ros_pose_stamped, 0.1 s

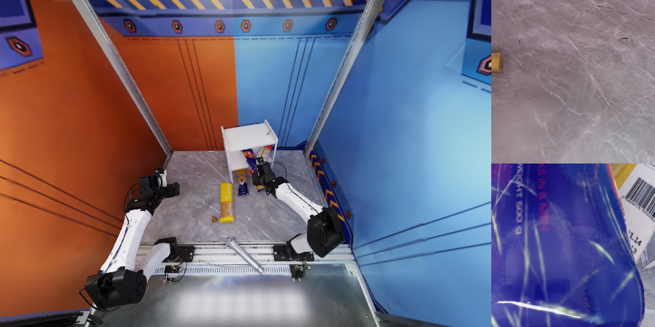R 373 -150 190, 73 13 -67, 22 -97 5, 70. L 284 345 211, 72 10 -69, 14 -99 0, 87. Camera -127 -67 890, 65 0 -76, -1 -100 -1
right_pose: {position: {x: 0.3731, y: -0.1501, z: 0.1903}, orientation: {x: -0.906, y: -0.110, z: -0.407, w: 0.023}}
right_gripper: {position: 0.0703}
left_pose: {position: {x: 0.2839, y: 0.3454, z: 0.2110}, orientation: {x: -0.916, y: -0.066, z: -0.394, w: 0.027}}
left_gripper: {position: 0.0872}

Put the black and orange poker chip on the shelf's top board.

right_pose: {position: {x: 0.3453, y: -0.1647, z: 0.2483}, orientation: {x: -0.877, y: -0.062, z: -0.475, w: 0.030}}
left_pose: {position: {x: 0.2840, y: 0.3455, z: 0.2111}, orientation: {x: -0.916, y: -0.066, z: -0.394, w: 0.027}}
left_gripper: {position: 0.0874}
